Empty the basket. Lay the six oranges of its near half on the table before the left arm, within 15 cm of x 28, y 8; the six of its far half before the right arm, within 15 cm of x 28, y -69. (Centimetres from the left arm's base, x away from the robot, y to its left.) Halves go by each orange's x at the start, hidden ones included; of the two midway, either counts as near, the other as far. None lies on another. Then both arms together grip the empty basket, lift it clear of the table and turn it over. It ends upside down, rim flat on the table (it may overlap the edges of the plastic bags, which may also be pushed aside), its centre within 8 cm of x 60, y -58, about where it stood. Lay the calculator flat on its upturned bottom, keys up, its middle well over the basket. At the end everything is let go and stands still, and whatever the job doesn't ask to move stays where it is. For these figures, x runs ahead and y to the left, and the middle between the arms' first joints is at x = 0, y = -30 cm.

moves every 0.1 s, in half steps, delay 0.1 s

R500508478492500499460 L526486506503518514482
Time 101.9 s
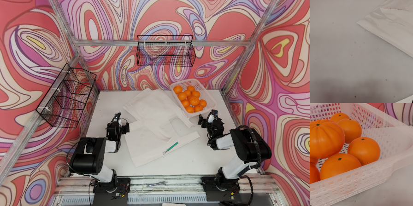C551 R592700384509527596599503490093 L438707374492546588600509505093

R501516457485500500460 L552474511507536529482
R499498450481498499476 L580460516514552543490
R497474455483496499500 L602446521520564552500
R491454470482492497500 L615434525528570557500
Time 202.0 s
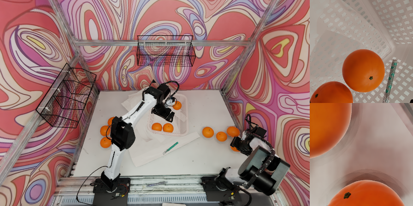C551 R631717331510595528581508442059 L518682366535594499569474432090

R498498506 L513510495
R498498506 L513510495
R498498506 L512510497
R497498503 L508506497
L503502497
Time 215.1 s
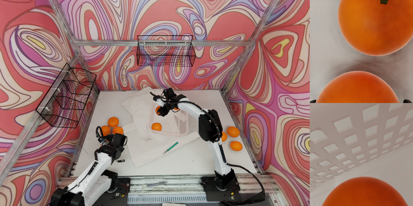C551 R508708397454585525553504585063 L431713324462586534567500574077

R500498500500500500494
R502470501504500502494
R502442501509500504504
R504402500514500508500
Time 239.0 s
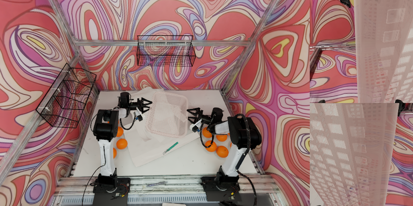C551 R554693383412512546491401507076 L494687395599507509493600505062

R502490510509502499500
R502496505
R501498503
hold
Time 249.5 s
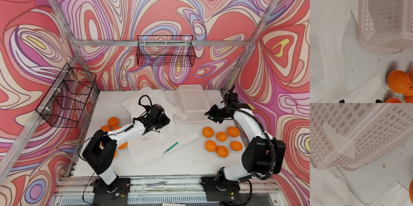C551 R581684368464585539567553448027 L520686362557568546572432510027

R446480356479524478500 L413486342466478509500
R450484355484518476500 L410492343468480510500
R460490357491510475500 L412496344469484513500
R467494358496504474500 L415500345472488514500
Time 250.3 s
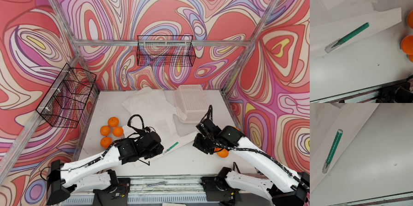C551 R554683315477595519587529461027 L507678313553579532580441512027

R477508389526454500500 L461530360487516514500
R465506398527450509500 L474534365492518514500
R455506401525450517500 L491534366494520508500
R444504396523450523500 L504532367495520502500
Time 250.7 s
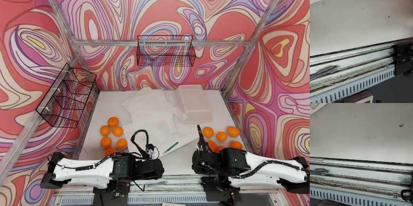C551 R549686290474595515596526503027 L507681286554582519584447492027

R436504378519452532500 L508536367496518500500
R429506359512454538500 L512536368496516498500
R430514347504466541500 L512542375494512498500
R427516339499474543500 L513542382495508496500
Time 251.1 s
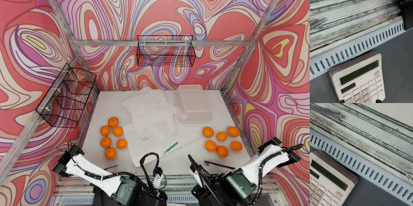C551 R544691264465593509584528546027 L509688260553584508582451469027

R431522349494488541500 L515538398493502495500
R435526362490496539500 L515536409492500494500
R441522388488504534500 L516530426490496494500
R446520406487506531500 L515526439489494495500
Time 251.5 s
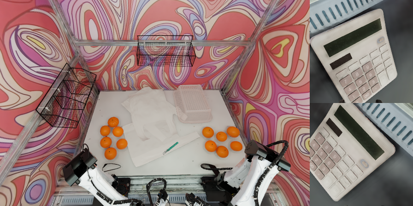C551 R541701239458591506571529564027 L510698240552585504578455456027

R455514436491506522500 L506524461491492501500
R465510455496504516500 L497522477496492505500
R467492475494506515500 L493508495494490504500
R466478483491508516500 L496496505493488501500
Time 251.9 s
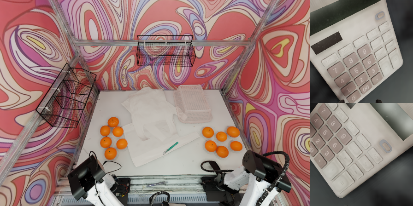C551 R541710230457590506568527568027 L511705232551586503576457451027

R465470490489510517500 L499488513491486501500
R464468492489510517500 L499488513491486501500
R466468494489510517500 L496488514491486501500
R466468494490510518500 L496488514491486501500
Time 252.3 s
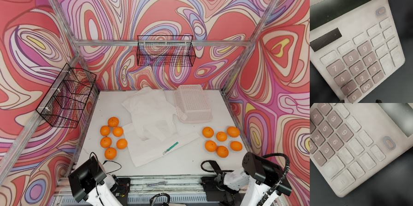C551 R540710229457590506568527568027 L511706231551586503576457451027

R469470496491510516500 L497490512493486501500
R477476499493508512500 L495490511495490502500
R484484502494506508500 L496494509497492503500
R492492503 L497496507
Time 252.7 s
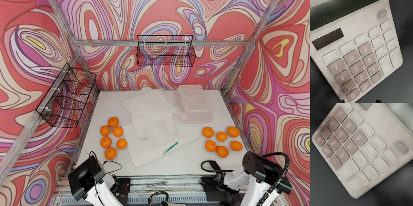C551 R537707228452588504568534565027 L510704232551586503578456455027

hold
R501504503
R501504503
R501504503
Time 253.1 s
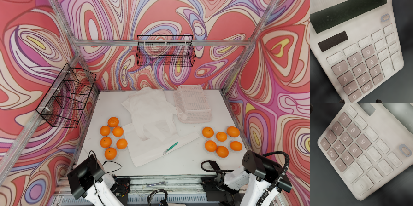C551 R536706228450587504568536564027 L510704233550587504579456457027

R504504502
R504504502
R504504502
R504504502
R504504502
R504504502
R504504502
R504504502
R504504502
R504504502
R502502501
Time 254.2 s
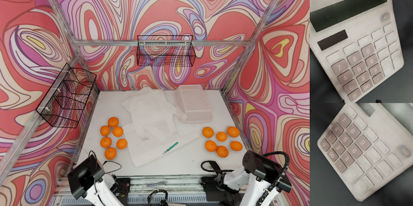C551 R536706228450587504568536564027 L510704233550587503579456457027

hold
hold
hold
R491518501499508508536 L510514502511510485536
R480536500497516516536 L517528505521518472536
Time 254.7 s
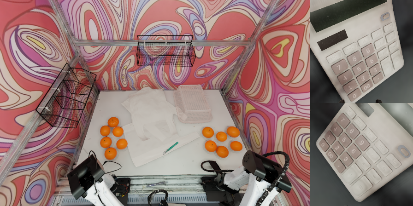C551 R536706228450587504568536564027 L510704233550587503579456457027

R480560500498514514519 L511554509519514475519
R484572497501508509500 L501572509513510484500
R491560496500502504500 L499566502508504492500
R493544497501500503500 L495558502505502498500
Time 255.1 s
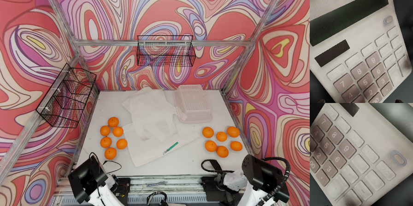C551 R535716230449586508570536561063 L511711234557582505572453449063

R491522496501498503500 L497538501506502500500
R490512498504496502500 L498524504506502500500
R480506500506496502500 L507516505506502500500
R472504504507496503500 L518510503505502498500
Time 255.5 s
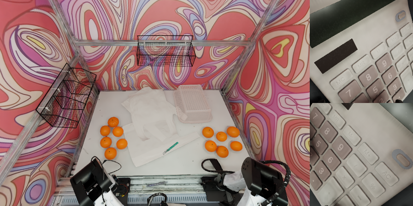C551 R535719229448585506569538561063 L511716234557582505572454448063

R461496505505502509500 L530498500503500493500
R455488503503504512500 L543484496500496485500
R462484503503506512500 L540478493498494484500
R462480503503508512500 L541472491496492483500
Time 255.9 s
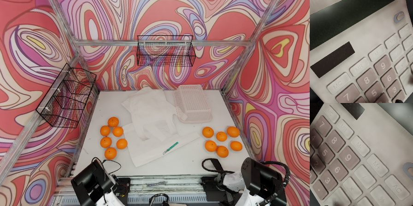C551 R533719230447585507569538562063 L513716234557582506572454447063

R467480506504506510500 L535472495497492486500
R472478505505506509500 L529472497497494488500
R472472504504504510500 L529468497497494486500
R472464504504504510500 L527462498499494487500
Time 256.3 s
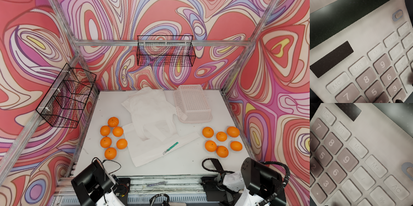C551 R533719232449585509570536562063 L513716235555583507572456447063

R472454504503504512500 L524452499499494487500
R472444504505504513500 L520446504502492486500
R473434502503504514500 L519440506502492486500
R473430502503504514500 L518438508502492486500
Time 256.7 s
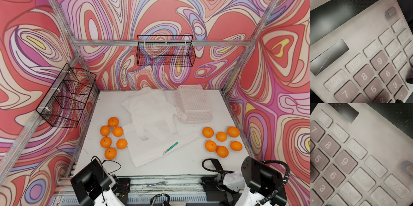C551 R533717233450586511571533562063 L513712235555583507573456447063

R473434502502502516500 L518442508502492486500
R471438501502502516500 L519446506502492486500
R469448496499502517500 L523454503500494485500
R464454492497504518500 L525460497497494481500
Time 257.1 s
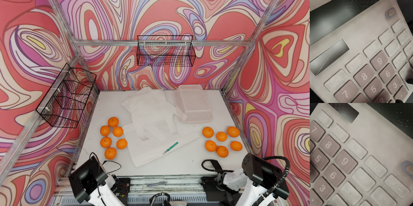C551 R533711233450586511571534562063 L513707235556583507573456447063

R464462492497504518500 L525468497497494481500
R464464492497502518500 L525470497497494481500
R466464492497502518500 L525472497498494484500
R467464490497502518500 L525472497498494484500
R466464492499504519500 L525472497498494484500
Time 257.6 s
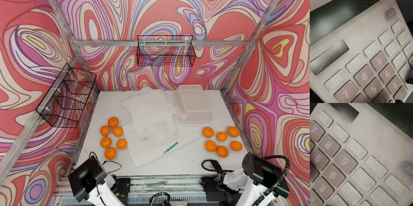C551 R533710233449586511571534562063 L513705235556583507573456447063

R466466492499504517500 L525472497497494481500
R466466492499502517500 L525472497496494483500
R466470492497502516500 L525474497498494484500
R468474493497502516500 L525476497498494484500
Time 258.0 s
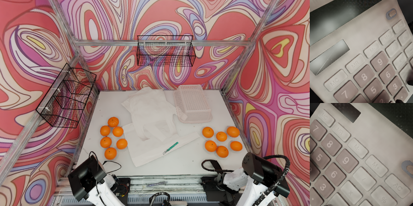C551 R533709232450586511571534562063 L513705235556582507573455448063

R468474493497504516500 L526476496498494484500
R469474491497504518500 L526476496498496484500
R469474491497504518500 L526476496498496484500
R471470512503502519500 L522474514504494484500
R472464530512500518500 L519470532509492484500
R474460547514500519500 L517464548513490486500
R477460560517502520500 L516464559514490487500
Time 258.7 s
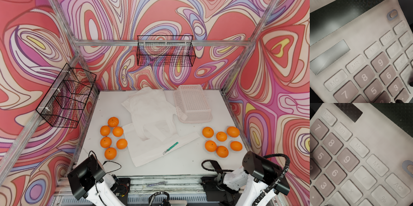C551 R533707234449585511570534563063 L513704237556582509573456448063

R479462571520502519500 L516464570516488487500
R482462579522504520500 L516466576517488485500
R482458590523502518500 L514462586519486486500
R484454595523502518500 L513460592519486486500
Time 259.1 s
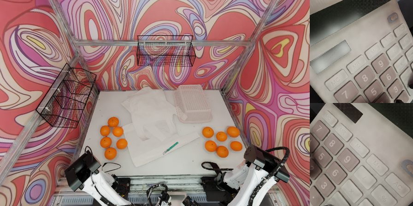C551 R532702243446583516569533564063 L513699246557580516575457449063

R485452598522500516500 L513456597518486488500
R487454597520498515500 L513454597516488487500
R484454591515498515500 L517456594514490488500
R480454583511496515500 L519456588510490487500
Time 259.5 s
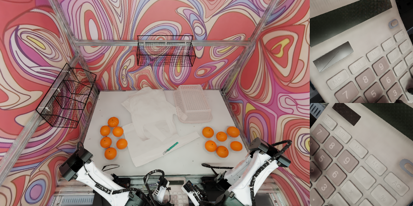C551 R533696259443580521569532565063 L514691261558577526577457453063

R473456573508496516500 L521462578508492486500
R468456560503494519500 L526462567506494485500
R465460546500490520500 L530466558504498484500
R463460536498488521500 L533466551503500484500
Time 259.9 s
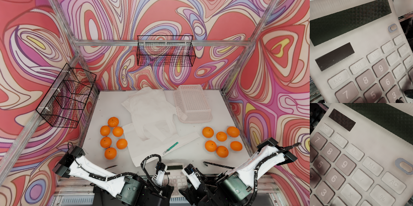C551 R532689275441576528571532563063 L514685276558574534580457458063

R460462529498486521500 L535468545501502483500
R457464525496484520500 L538468540501504483500
R455466520496482520500 L538472533499506482500
R453466519495480522500 L540472530499506482500
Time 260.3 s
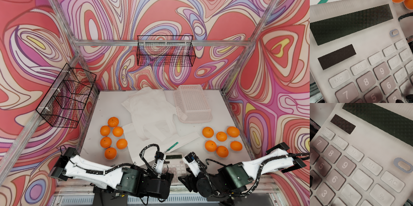C551 R532685287439572533572532561063 L514681288557571542582457461063

R453464515497478523500 L540472528497508481500
R450464516496478524500 L541472526497510481500
R448464515496476524500 L543472527498512480500
R446464514498474525500 L544472525500512480500
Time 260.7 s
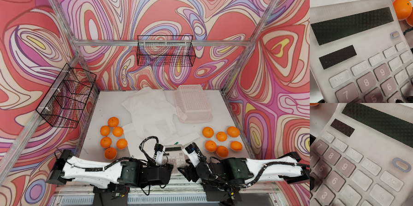C551 R532682296438570536572532561063 L514679297556569546583457463063

R445466516499474523500 L544474525500514480500
R444466515501472524500 L546474524499514482500
R443466517501470524500 L546474526500516480500
R442464519501470524500 L547474526501518481500
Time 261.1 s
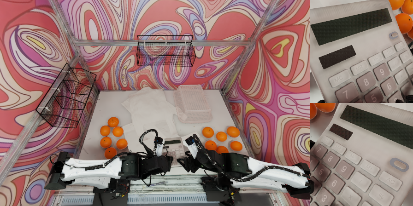C551 R532679306438568540573532560063 L515677306556566550583457464063

R442464523503468525500 L550472532501518481500
R442460523504466526500 L551472532504520480500
R443458528505464528500 L554474536504522480500
R441454532507464529500 L556472537507524479500
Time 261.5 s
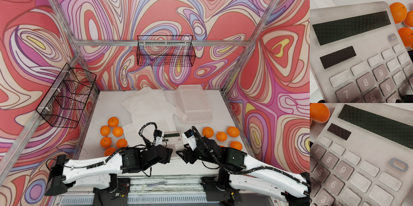C551 R532679314437566541573532560063 L515675314556564552583457464063

R441454536508462527500 L558470544507524477500
R442454541509460525500 L559468546507526477500
R449452544511460526500 L563466551510526476500
R455452546511458526500 L568464555512526477500
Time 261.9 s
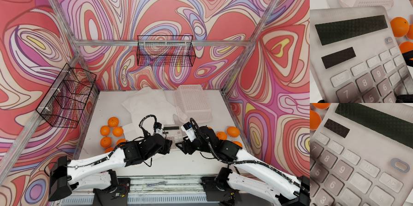C551 R533680327437566541572531562063 L515674326556561555583458463063

R465456542511458526500 L574460555512528477500
R471460542507458525500 L577460559512528477500
R479466539505458524500 L584462559512528477500
R486474538504458521500 L588464559514528478500
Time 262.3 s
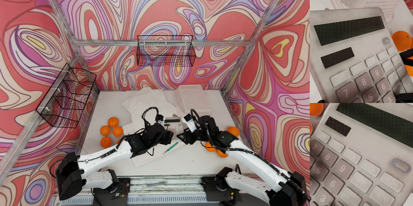C551 R536681339436566539571531564063 L519674339558559557582458460063

R494476539501458522500 L594466559513530479500
R500476541501458522500 L597466563513530479500
R507478544499460523500 L602466562513530479500
R510478543499460523500 L603470561510532480500
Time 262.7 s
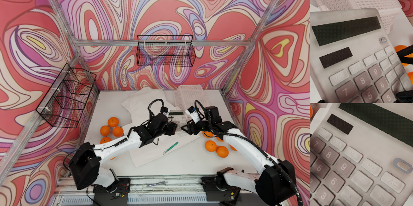C551 R544681353434565538568530566063 L526674352560556557580459456063

R514480545498462525500 L603476559510532482500
R516482546497466527500 L602484556509530484500
R512482544495468526500 L600490551505530487500
R510482543495472526500 L595498549503528488500
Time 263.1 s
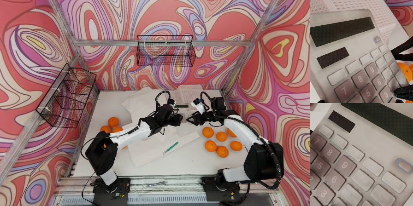C551 R553681365433565535566530569063 L535673364563553556577459452063

R506480542495474528500 L587500545502528490500
R503480538495474528500 L581506539500528489500
R498482536494476530500 L577510533499526491500
R494482534494476530500 L575512529499526493500
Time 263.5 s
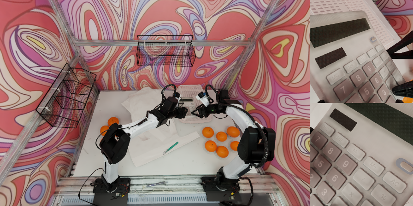C551 R563681378432565534564530571063 L544672376566550556575459448063

R489484532492478529500 L571514528499526493500
R484484532492480529500 L567516526499526493500
R481488529492480529500 L564520523499526493500
R480490526491480531500 L563522520499526493500
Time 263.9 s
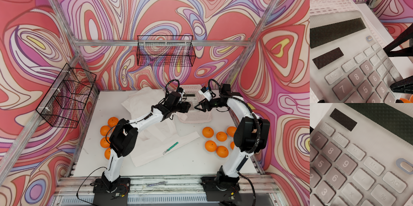C551 R570680390431565532562530573063 L552672387569547555573459445063

R478492526491480531500 L562526517499526493500
R477494525490480533500 L563528516497526492500
R473498523493482532500 L560532512497524492500
R472498521493482532500 L559534510496524494500
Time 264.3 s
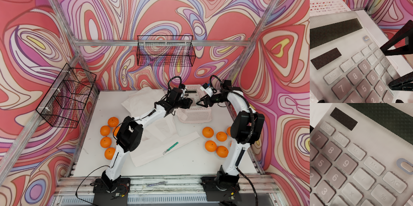C551 R574681398430564531560529574063 L556672395570545555571459443063

R469502517491484531500 L557536504496522494500
R468502519491484531500 L555536504496522494500
R465504520496486531500 L556534502499522493500
R467506523498488530500 L556530502502520490500
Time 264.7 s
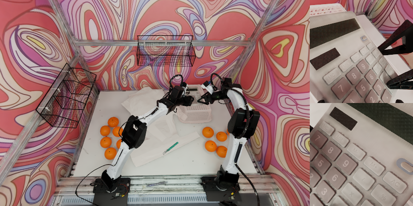C551 R579683406430564531559528576063 L560674402571543555570459442063

R464514518498488530500 L554534497502520490500
R461522516501488529500 L552534494503520488500
R455522503496488531500 L547540487499520491500
R454518491491490531500 L541546480497520492500
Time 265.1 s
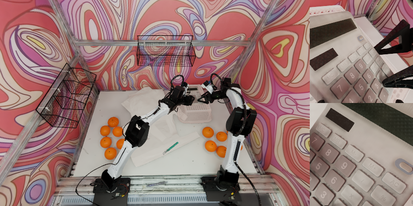C551 R581687411430564532559527576063 L562677406572542556570459441063

R450512485489490530500 L538536477496520494500
R451506484489488530500 L537530474496520494500
R451504484489490530500 L537528474499520493500
R451502484491490531500 L537528474499520493500
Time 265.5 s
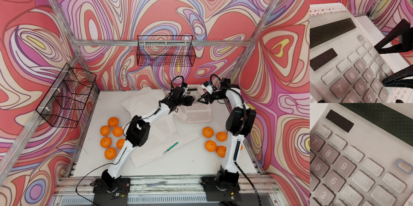C551 R581689412430564532559526576063 L563679406572542556570459441063

R451500484491490531500 L537526474499520493500
R449500483489488530500 L537528474496520494500
R451498482490488528500 L535526474496518494500
R451494482492488529500 L534518471498518495500
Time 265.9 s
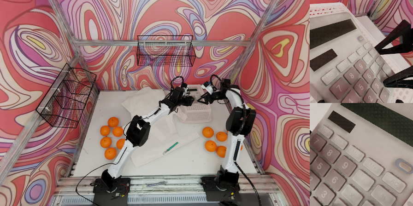C551 R581690412429563532559528576063 L563681407572542556570459441063

R452488484494490526500 L536502467499518493500
R452484484494490524500 L536490465501518492500
R451484482494488524500 L536490465501518492500
R470492489498492521500 L519496480500512494500
R489498495500496515500 L503504493500506496500
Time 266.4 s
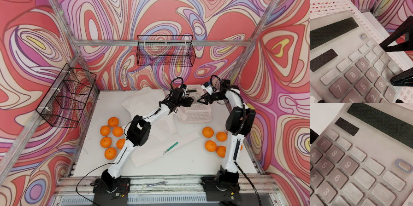C551 R581691412429562532559529576064 L562684408571543555570459442063

R501502492496498514500 L489504500499504497500
R514506487493500512500 L478502506498502499500
R519498482489498515500 L468496498497504501500
R523488481489498515500 L462496486494506504500
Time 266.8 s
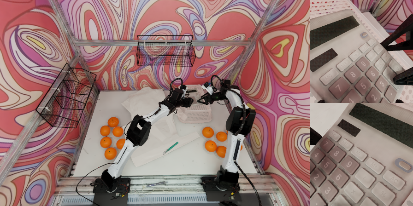C551 R582691412428562531558529576064 L562685408573542555569458441063

R530466486489504511500 L451480484492502510500
R538444492490512504500 L442454489493496512500
R549432497495524491500 L425438482497492518500
R558434501500536480500 L414426472500490522500
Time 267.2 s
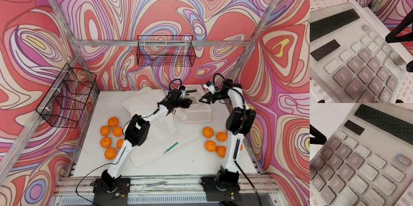C551 R584687411427561529558534574064 L560685406573544552568459439063

R556442485497542475500 L409426464501488522500
R553424477505546474500 L410430462503488523500
R540412471510536480500 L424440468502490516500
R526416470512524488500 L439450474500492511500
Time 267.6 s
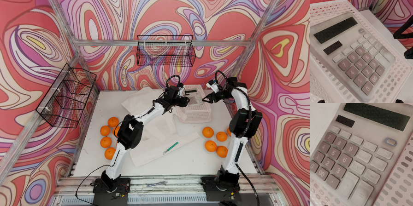C551 R589682406438570536572531562064 L552674400570546554571465438063

R520442484511516494500 L452470486497492507500
R518470494506510496500 L458490491494492508500
R517484501505508498500 L461498494492492508500
R518482503505508498500 L462500497492492508500
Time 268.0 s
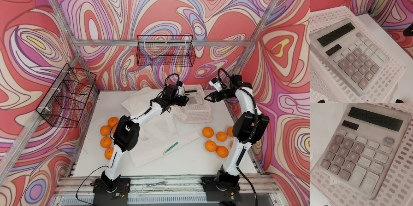C551 R590675403443571541576527559064 L550669398570545555571467438063

R518482503506508500500 L462496497494492508500
R518480503506506500500 L462496497494492508500
R513480501507504499500 L467494497495492507500
R511478500507504499500 L477494497496494505500
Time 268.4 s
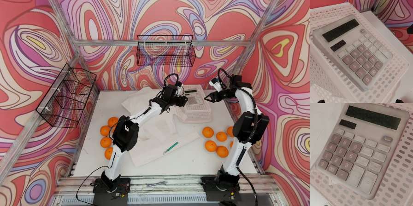C551 R590675403444572542577527558064 L547669398568547556572467439063

R508480501505502498500 L490498498
R504490502 L499506497
R502500501 L501508498
L504504502
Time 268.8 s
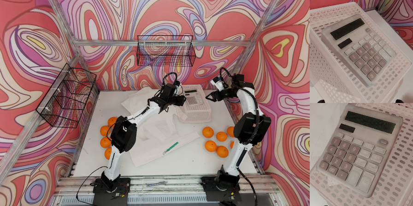C551 R591673403445571544578525557064 L545668397566549557574468441063

L504502502
L504502502
L504502502
L504502502
